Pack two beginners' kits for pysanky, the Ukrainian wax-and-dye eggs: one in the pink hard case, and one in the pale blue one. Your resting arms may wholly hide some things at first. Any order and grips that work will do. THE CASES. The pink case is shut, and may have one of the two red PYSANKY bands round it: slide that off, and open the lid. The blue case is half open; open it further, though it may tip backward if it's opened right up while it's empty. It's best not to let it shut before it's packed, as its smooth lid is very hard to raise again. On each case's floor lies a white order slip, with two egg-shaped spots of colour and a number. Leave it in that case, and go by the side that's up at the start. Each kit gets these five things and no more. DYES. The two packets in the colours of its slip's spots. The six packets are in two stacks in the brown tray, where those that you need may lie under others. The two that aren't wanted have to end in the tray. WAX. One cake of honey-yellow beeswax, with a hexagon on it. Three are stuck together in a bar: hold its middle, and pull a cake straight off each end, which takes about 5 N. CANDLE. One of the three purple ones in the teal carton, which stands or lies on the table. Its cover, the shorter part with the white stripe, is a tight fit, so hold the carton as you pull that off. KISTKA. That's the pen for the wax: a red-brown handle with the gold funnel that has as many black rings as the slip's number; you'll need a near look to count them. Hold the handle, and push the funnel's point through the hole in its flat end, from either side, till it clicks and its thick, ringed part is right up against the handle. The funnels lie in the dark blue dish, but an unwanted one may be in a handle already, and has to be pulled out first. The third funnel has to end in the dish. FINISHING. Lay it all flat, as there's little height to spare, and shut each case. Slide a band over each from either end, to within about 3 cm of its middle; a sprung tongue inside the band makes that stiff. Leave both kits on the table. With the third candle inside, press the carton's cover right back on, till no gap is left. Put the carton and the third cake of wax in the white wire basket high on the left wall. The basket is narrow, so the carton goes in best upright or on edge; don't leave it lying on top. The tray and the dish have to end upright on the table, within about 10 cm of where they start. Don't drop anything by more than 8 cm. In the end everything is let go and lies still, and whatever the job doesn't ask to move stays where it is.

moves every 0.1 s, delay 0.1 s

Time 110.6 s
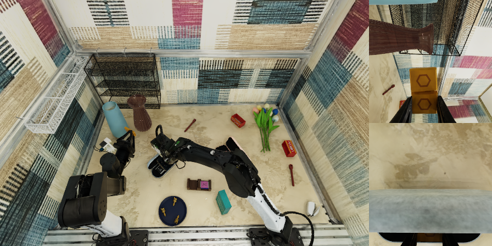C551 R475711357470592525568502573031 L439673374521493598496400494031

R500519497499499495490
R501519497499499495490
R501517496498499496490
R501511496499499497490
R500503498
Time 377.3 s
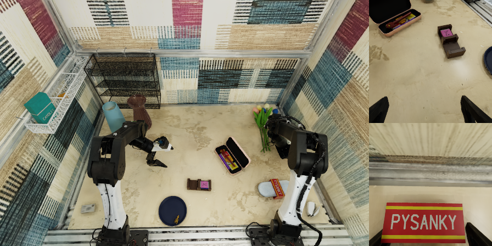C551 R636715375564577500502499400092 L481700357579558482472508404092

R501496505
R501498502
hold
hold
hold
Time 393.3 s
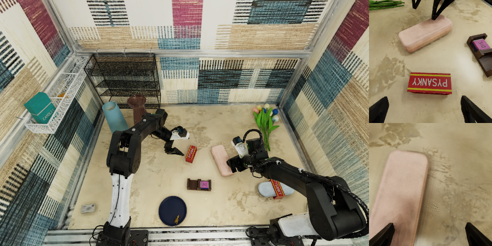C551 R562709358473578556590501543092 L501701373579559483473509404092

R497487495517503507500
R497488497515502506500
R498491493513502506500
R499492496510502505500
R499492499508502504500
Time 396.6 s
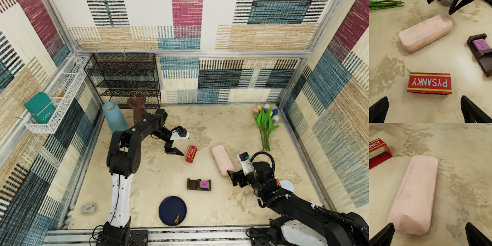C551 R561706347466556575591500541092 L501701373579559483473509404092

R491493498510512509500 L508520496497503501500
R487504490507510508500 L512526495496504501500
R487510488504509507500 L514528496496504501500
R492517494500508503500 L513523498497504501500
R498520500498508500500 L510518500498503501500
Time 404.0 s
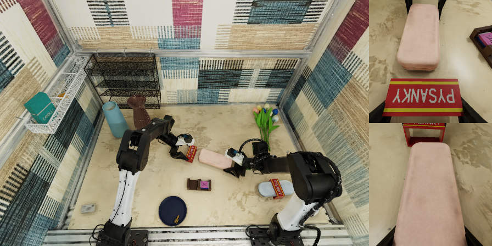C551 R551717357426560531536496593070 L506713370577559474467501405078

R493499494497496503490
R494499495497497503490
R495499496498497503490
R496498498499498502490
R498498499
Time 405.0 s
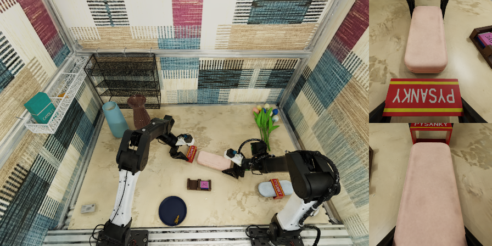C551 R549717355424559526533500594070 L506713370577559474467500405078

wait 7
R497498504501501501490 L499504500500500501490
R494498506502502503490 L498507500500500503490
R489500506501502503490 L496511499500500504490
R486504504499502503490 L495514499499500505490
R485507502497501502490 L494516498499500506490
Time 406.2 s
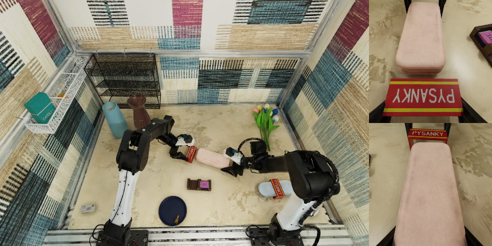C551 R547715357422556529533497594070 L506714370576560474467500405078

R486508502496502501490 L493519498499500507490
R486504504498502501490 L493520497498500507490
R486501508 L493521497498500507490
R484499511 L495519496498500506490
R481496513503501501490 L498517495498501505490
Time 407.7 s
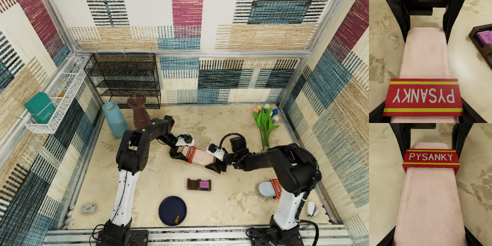C551 R528717362422558526532501595070 L506713370576560474467500406078

R485493510504500502490 L501510498
R488493509504500503490 L500510499
R488493509504500503490 L499509499
R488493509504500503490 L499509500
R489493509504500502490 L499509500
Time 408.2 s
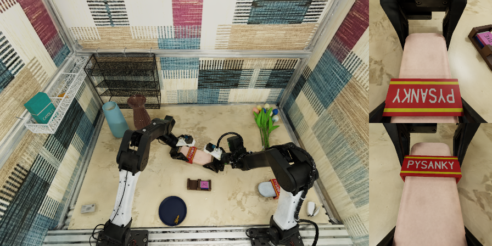C551 R525717363422557525532502595070 L507713369575560473467500406078

R491493508504500502490 L499509500
R492493507504501502490 L499509499
R493494506504501502490 L498509499
R493494506504500502490 L498509499
R493493506504500502490 L498509499
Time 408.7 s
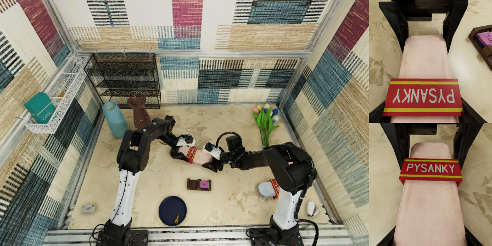C551 R524717363422557526532501595070 L507713369575560473466500406078

R494494506504500502490 L498509499
R495494506503500502490 L498509499
R497495505503500502490 L498509499
R499495504 L498509499
R499495504 L498509499
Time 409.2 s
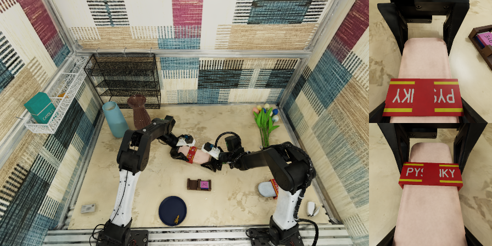C551 R523716364422556526532500595070 L507714369576560473466500406078

R499495504 L498508499
R500498502501500501490 L499505500500500501490
R500500500500500500490 L500500500500500500490
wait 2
R500500500500500500520 L500501500500500500515
R500500500500500500520 L500501500500500500515
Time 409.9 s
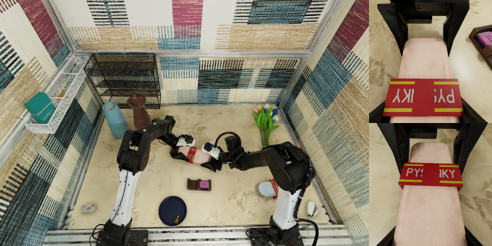C551 R523716364421556527532500595073 L507714369575560473466500406080

R502503498498500499514 L500499500500500500511
R508515490493502496500 L500493501
R510520487491502494500 L500490501
R510520486490502494500 L499490500
R512517485490501494500 L497487499499500498500
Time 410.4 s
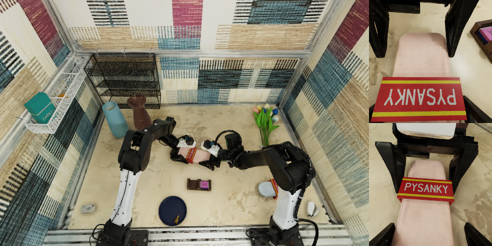C551 R521712367419551528530495595089 L507716369574562472466498406092

R513513484490501494500 L495484496
R517501484492501495500 L492473498
R521489485493501495500 L488464501499500498500
R523479486495501496500 L484455505
R524477488496501497500 L483450507502500497500
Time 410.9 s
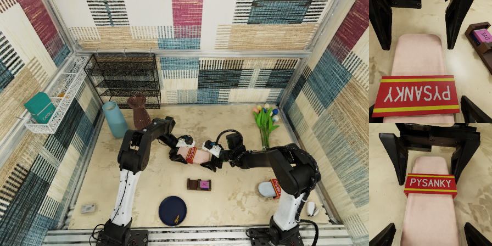C551 R523709364420554526531499595089 L505714368573561470465496406092

R521484487495500497500 L485453506502500497500
R518490487495500497500 L488457503502500497500
R514497489494500496500 L492464501502500497500
R511499491495500497500 L494469499502500497500
R509502492495500497500 L496474499502500497500
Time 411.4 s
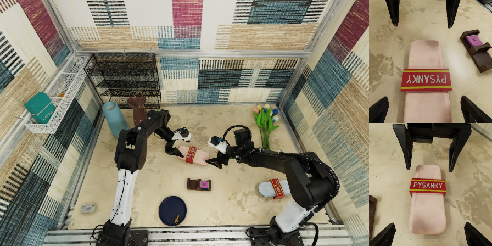C551 R528700363420553528531498595089 L501705372574561471466497406092

R507502494496500497500 L497475500503500497500
R506502495497500498500 L497476501503499497500
R506501497497501498500 L497477502503499497500
R505501497498501498500 L497477502504499497500
R506501497498501498500 L498478502503499497500
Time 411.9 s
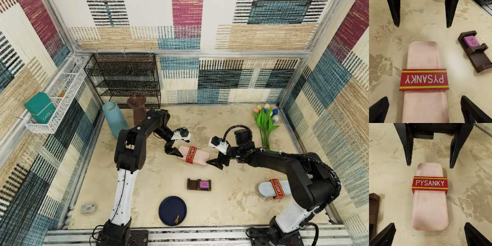C551 R529700362420554526531499595089 L500704371573561470465496406092

R505501498 L498480502503499497500
R504502498 L500487500
R502503499 L501495499
R501502500
L501502499
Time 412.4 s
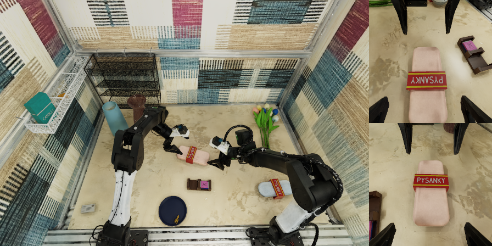C551 R530700361421555526531501595089 L500698372575560473466500406092

L501503499
L500503499
L500503500
L500503500
L500503500
L500503500
L500503500
L500503500
L500503500
L500503500
L500503500
L500503500
L500502500
L500502500
L500502500
L500502500
L500502500
L500502500
L500502500
hold
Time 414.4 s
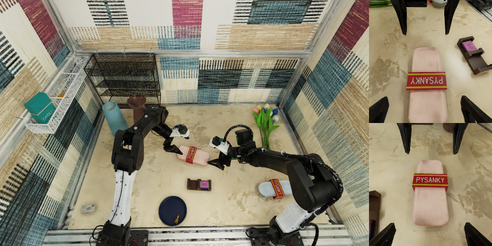C551 R530701361421556526532500595089 L500698372575560473466500406092

hold
hold
hold
hold
hold
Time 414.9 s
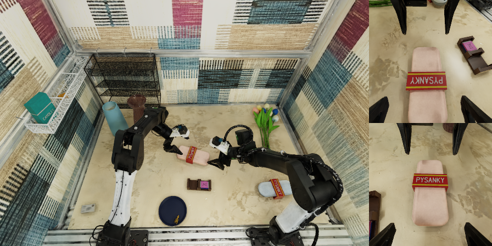C551 R530700361421556526532500595089 L500698372575560473466500406092

done
